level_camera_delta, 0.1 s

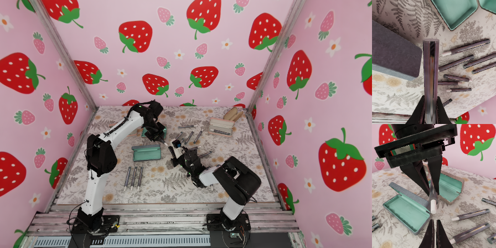R -61 765 473, -65 19 74, 75 -1 66, 5. L -119 766 532, 30 95 4, 70 -24 67, 14. Camera 893, 2 76 65, 100 -3 0

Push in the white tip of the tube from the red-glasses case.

R494498505501499501499 L500503501499500501486
